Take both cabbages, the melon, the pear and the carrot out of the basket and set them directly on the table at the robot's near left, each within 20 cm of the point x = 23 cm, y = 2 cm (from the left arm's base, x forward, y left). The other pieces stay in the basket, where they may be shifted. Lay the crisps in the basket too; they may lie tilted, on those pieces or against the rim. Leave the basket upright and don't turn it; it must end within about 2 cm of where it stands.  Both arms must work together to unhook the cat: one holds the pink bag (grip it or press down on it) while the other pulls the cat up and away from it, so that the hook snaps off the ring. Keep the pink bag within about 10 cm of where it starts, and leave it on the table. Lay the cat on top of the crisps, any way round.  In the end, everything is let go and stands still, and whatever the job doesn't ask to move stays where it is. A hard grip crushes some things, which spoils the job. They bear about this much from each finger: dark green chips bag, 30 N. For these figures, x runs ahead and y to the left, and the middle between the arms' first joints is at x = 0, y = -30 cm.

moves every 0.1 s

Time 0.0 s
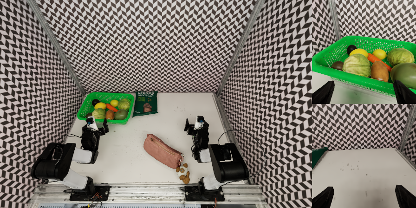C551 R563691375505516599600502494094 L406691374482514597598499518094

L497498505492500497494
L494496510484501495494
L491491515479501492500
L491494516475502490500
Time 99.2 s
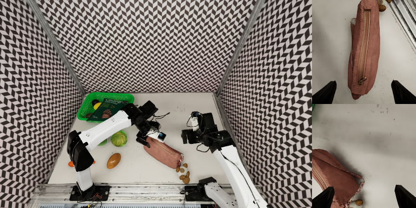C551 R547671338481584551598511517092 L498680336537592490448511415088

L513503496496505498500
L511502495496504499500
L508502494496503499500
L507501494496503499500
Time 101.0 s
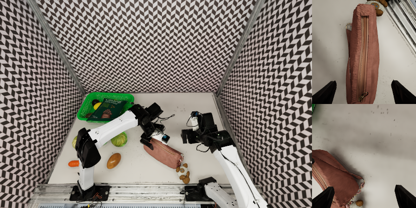C551 R547671339481584551598512517092 L503685334535592482443505418088

L505527498498500503500
L505526498498500503500
L504521498498499503500
L503519498498499503500
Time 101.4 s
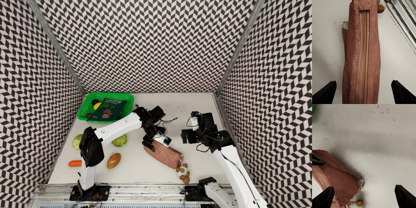C551 R547671339481584551598512517092 L505691334532592479442502418088

L502517498499499503500
L502517497499499503500
L501517497498499503500
L501517497498498503500
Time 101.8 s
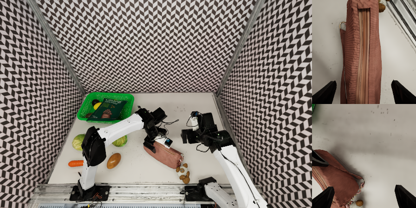C551 R547671339481584551598512517092 L506694333531592478441501419088

L500516498498498503500
L500516497499498503500
L500514497499498503500
L499511497499498502500
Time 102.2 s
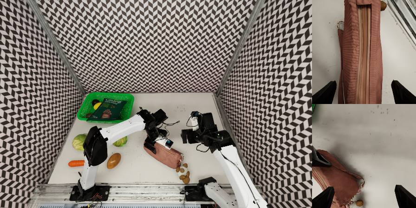C551 R547671339481584551598512517092 L507697333530593477441499419088

L498509499499498502500
L497508499499498502494
L498507499499498502494
L498507499499498502489
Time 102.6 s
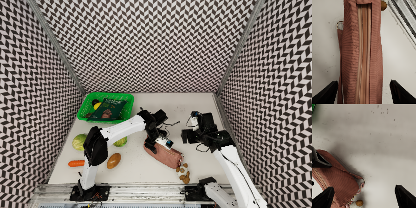C551 R547671339481584551598512517092 L507697333530593477441499419081

L498506499499498502489
L498505500500499502489
L499502500500499501489
L499501501501500501489
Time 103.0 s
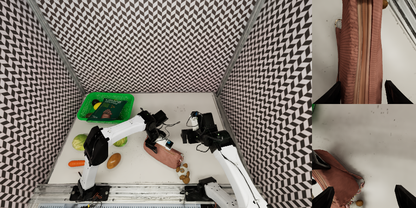C551 R547671339481584551598512517092 L506699332530593477442498418064

L499501501501500501489
L499500500501500501489
L499500500500500501489
L499500500500500500489
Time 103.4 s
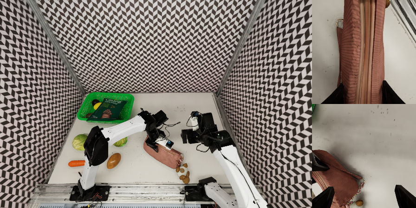C551 R547671339481584551598512517092 L507699333529593477443498418051

L499499500500500500489
L499499500500500500489
L499499500500500500494
L499499500500500500494
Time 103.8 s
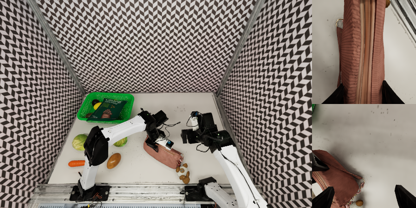C551 R547671339481584551598512517092 L507699333529593477443498418051

L499499500500500500494
L499499500500500500504
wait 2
L497499502
L495499505
L491499510
L487499515
L481499521
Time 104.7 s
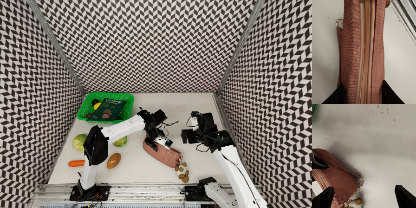C551 R547671339481584551598512517092 L505699335529593477443498418051

L479499524
R493506489500495501500 L479499524
R485512477500490502500 L481499523
R484512476500490502500 L488498518501503499500
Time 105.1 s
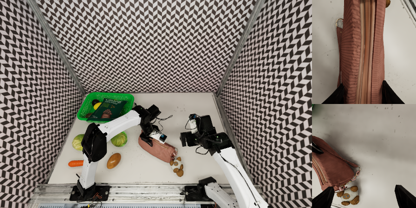C551 R544674335478584549597512522092 L498699342529593477444497417051

R482509473501489503500 L491498516501503499500
R480510472501488504500 L492498515501503499500
R483511476500490504500 L494498513
R483514475500491504500 L494498511
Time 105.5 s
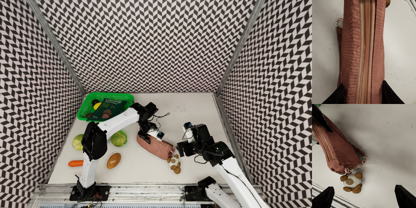C551 R539678326471584546593513535092 L495699345529593477443497418051

R482516476500491504500 L496498509
R485514481500493504500 L498498507
R489514485501495504500 L499498506
R491512491502497504500 L500498505
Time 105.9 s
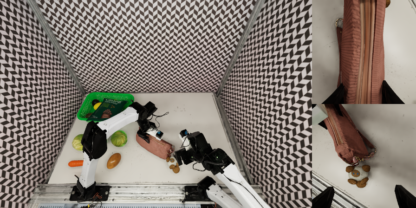C551 R534684319464583542588516544092 L494699346529593477443498418051

R490515490502496503500 L501498505
R492510494502498503500 L501498505
R494506497502499503500 L501498505
R495505500503500503500 L501498504
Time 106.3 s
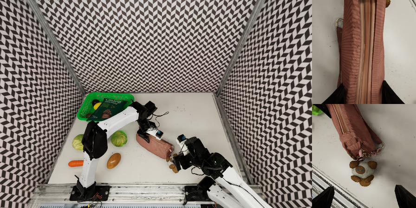C551 R531689315460583539586518548092 L494699347529593477442498418050

R495506499503500502500 L501498503
R496506499503499502500 L501498501
R497504500503500502500 L501498500
R497503501503500502500
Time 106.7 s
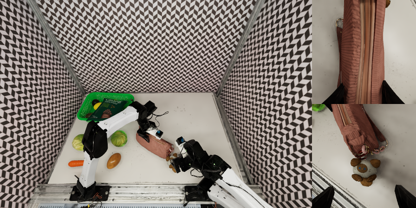C551 R530692314459583538585518550092 L494699348529593477442498418050

R496503500502500502500
R497503500
R498501501502501502500
R499499502502501502500
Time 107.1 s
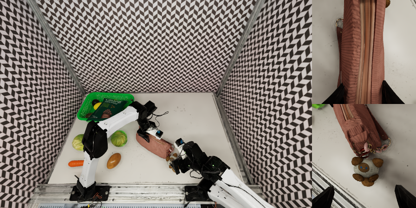C551 R530694313458583538584519551092 L494699348529593477442498418050

R499497503503501502500
R499497503503501502500
R500497503
R500497503
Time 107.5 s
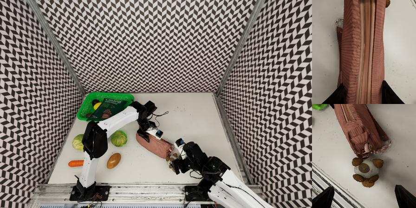C551 R529693313457582539584519551092 L494699348529593477442498418050

R500498502
R500499502
hold
hold
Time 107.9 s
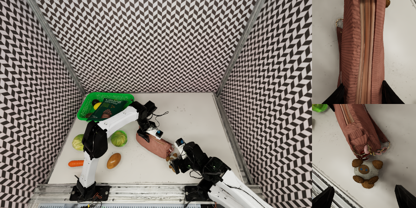C551 R529693314457581540584519551092 L494699348529593477442498418050

hold
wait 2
R496514503502502500500
R492528506506504500500
R493526505505504500500
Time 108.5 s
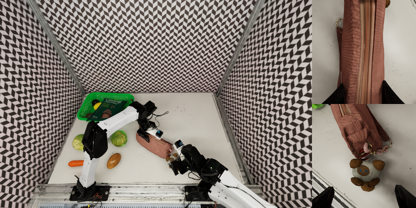C551 R528700313459582541584517551092 L494699348529593477442498418050

R492523510508506502500
R490515516510508504500
R489518515510508504500
R491516513509507504500
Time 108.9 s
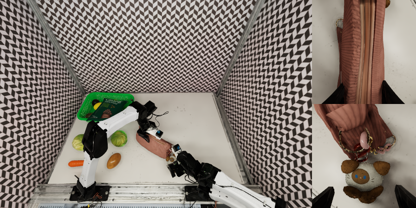C551 R527709314460579547586514549092 L494699348529593477442498418050

R492511513508506504500
R493508512507505504500
R493505511506504503500
R494503509504503503500
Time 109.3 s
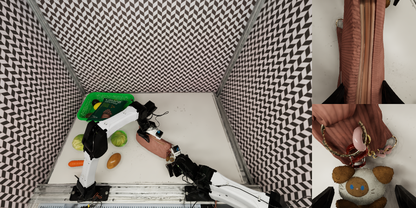C551 R525713317461575553588514546092 L494699348529593477442498418050

R495503507504502502500
R495504506503501502500
R496506505503501501500
R497507505
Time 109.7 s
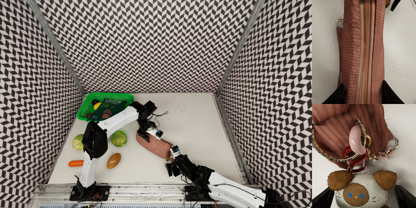C551 R524715318460574555588514545092 L494699348529593477442498418050

R497503504
R497500503
R498498503502500501494
R499499502501500501494
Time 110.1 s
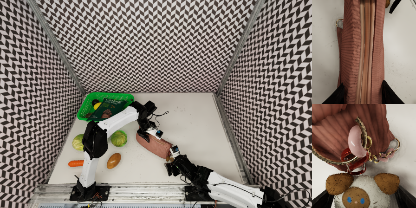C551 R524716318460573556588514545089 L494699348529593477442498418050

R500500501501500500489
R500500501500500500489
R500499501500500500489
R500499501500500500489
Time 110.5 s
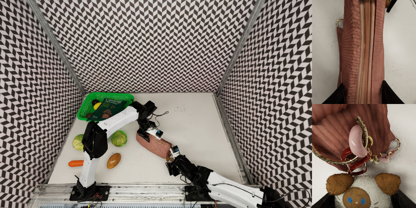C551 R524716318460572556588514545074 L494699348529593477442498418050

R500500500500500500489
R500500500500500500489
R500500500500500500489
R500500500500500500489
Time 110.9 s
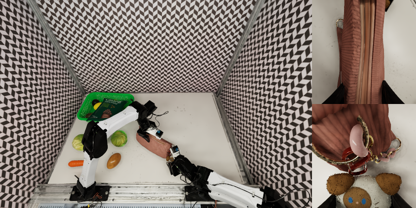C551 R524716318460572556588514545060 L494699348529593478442499418050

R500500500500500500489
R500500500500500500489
R500500500500500500489
R500500500500500500494
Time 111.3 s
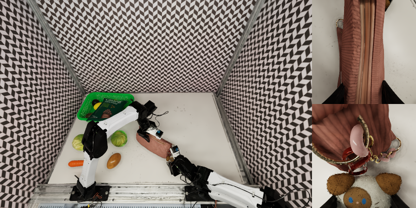C551 R524716318460572556588514545057 L494699348529593478442499418050

R500500500500500500494
R500500500500500500494
R500500500500500500504
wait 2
R505492498498500498500
R509485496496500497500
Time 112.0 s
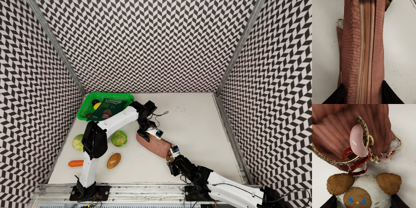C551 R524715318460573555588514545057 L494699348530593477442499418050

R514479494494500495500
R517476493493500495500 L498502501
R518475493493500494500 L496504502
R519475493493501494500 L495505502501500504500
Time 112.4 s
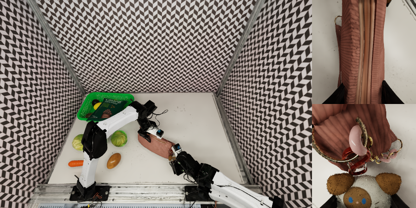C551 R527708317462577551588513546057 L496697347534591476442499418050

R520475492493501494500 L493506503501501505500
R522475492493502494500 L492506504501500505500
R517484492494501495500 L493506503501500504500
R510493491495498496500 L498505501
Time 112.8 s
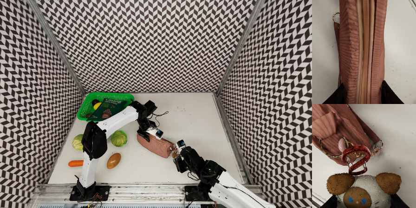C551 R532701317467580550590512542057 L494698347529593478441499419049

R505500491496497497500 L500504500
R503499494497498499500 L500504500
R501497496 L501504500
R500495497 L501504499
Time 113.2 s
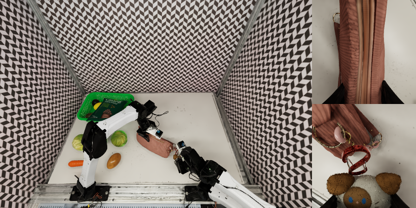C551 R534702315468582547590511542057 L493698348529593478442499419049

R499495498 L502504499
R498495500 L502504498
R499497500 L502503498
L502503498
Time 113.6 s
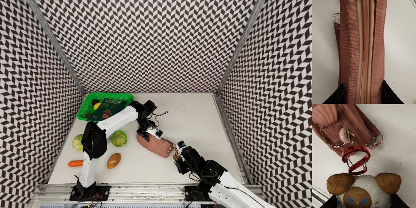C551 R533701315467582546589512543057 L493698348529593478442499419049

L502503498
L502503498
L502503499
L501503499
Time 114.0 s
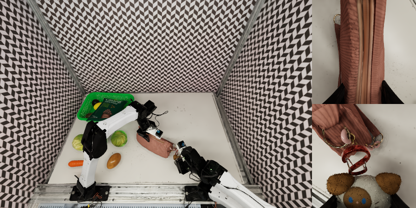C551 R533701315467582546589512543057 L494698348530593478442499419049

L501502499499500500535
L501503499499500500535
L501501500500500500521
L502497501
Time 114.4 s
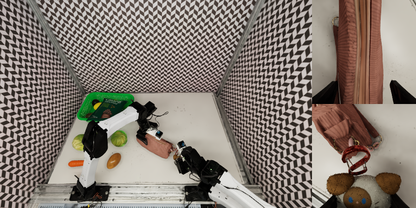C551 R533701315467582546589512543057 L493700347529593476442497418083

L503495502
L502495502
L501480504504500496500
L499465505508499494500
L497451506511499491500
L497453506510499491500
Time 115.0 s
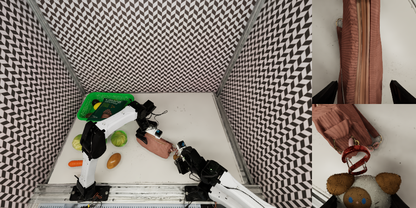C551 R533701315467582546589512543057 L493695348532593480443501418083

R496477503503499501500 L483448504513494492500
R493454505506498503500 L470449502513489494500
R492443506507497503500 L460460499512486497500
R494450504506497501500 L458468500512484499500
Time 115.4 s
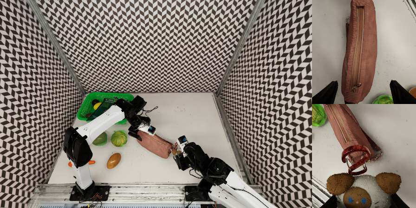C551 R530684317460575552588515545057 L484683347537593492452512413083

R498464501503497498500 L459481499510484501500
R501484499500498495500 L473491501507488502500
R498483502501498496500 L473492503507488502500
R493479504502498497500 L470491503508487502500
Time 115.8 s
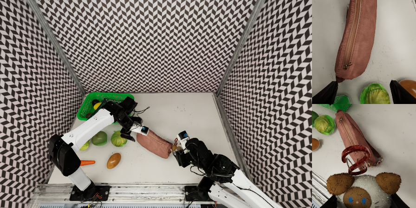C551 R529674318458573554587515547057 L473681346534594500463514408083

R489469507504498498500 L461490500509484502500
R491477507504499498500 L470487501509488501500
R486483512504499499500 L471486502509488501500
R479489516504499499500 L469489502509487501500
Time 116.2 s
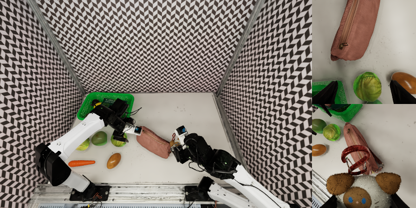C551 R525665320457571556586513550057 L463680345531595509475517405083

R470485522505499500500 L461492500508484503500
R474486518506499501500 L471490501508488502500
R472490520507500502500 L472488501508489502500
R469495523507500502500 L468491500507488502500
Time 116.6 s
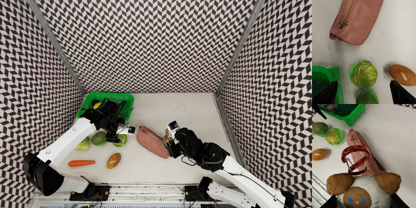C551 R517663326456570556585512552057 L453679344527595517486521403083

R462495527507500503500 L460493498507485503500
R469495523506500503500 L469492499507488503500
R467495523506500504500 L470491498508489503500
R466493523508499504500 L467493497507488503500
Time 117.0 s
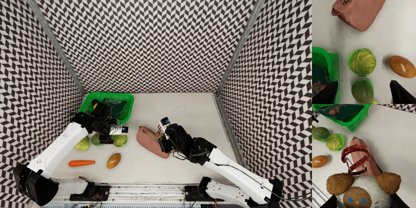C551 R508664332455568558585511552057 L443678343522595524498525403083

R459492527508499505500 L459494496507485504500
R467495521507499503500 L469492498507488503500
R466495521507499504500 L470492497506489503500
R465493522508499504500 L466494496506488504500
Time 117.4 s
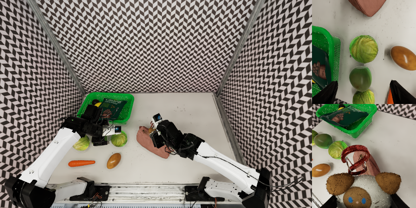C551 R499665339453565560584511554057 L433677342516594531510529405083

R458493527508499504500 L458495495506485505500
R467495521507500503500 L469494495506489504500
R466496521507500503500 L470493496506490504500
R465495521507499504500 L467494496506489504500
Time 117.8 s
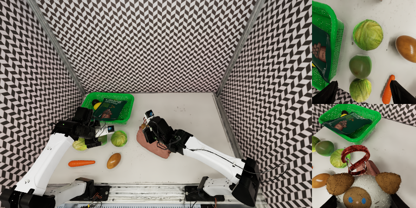C551 R489665345452562562583510555057 L423676341509593536522533408083

R458495526507499504500 L459495495506486505500
R467497520506499503500 L469494495505491505500
R466498519506499503500 L470494496506492505500
R464497520507499503500 L467494496506491505500
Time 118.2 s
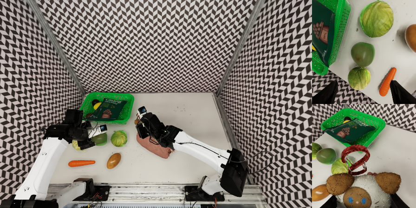C551 R480665352450559563582510556057 L412675339501592539535536413083

R457497524507499503500 L460494495506488506500
R466499518506499502500 L471493497506492505500
R467500518506499502500 L471493498507493506500
R465499519506499503500 L468493498507492506500
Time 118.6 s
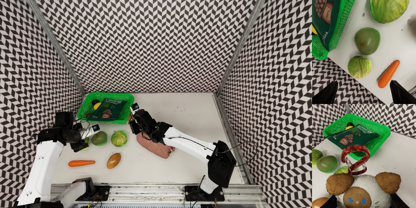C551 R470665359448555565581509558057 L402675337494591541545539419083

R458498524507499503500 L460492498508489507500
R467502517505500502500 L471491501508493506500
R467504516505499502500 L484492504506498505500
R465503517505499502500 L495493505505501504500
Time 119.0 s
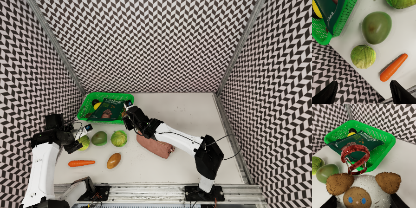C551 R460665365446552566581509559057 L394674335487590542552542426083

R457501523506499503500 L497493505505502504500
R466503517505499502500 L498493505505502503500
R467507516505499501500 L497493505505502503500
R465507516505499501500 L498494504504502503500
